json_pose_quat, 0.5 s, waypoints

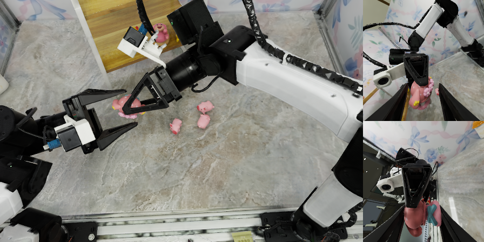R 211 80 276, -43 87 -25, 64 10 -76, 57. L 196 90 284, 23 -97 11, -72 -24 -65, 63. Camera -41 -4 701, 45 -2 -89, -5 -100 0
{"right": {"position": [0.211, 0.080, 0.276], "rotation": [0.608, -0.670, -0.421, -0.061], "gripper": 0.057}, "left": {"position": [0.196, 0.090, 0.284], "rotation": [0.229, 0.345, -0.570, 0.709], "gripper": 0.063}}

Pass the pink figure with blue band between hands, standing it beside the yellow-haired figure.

{"right": {"position": [0.211, 0.081, 0.276], "rotation": [0.608, -0.671, -0.421, -0.062], "gripper": 0.054}, "left": {"position": [0.202, 0.085, 0.282], "rotation": [0.229, 0.356, -0.566, 0.708], "gripper": 0.052}}
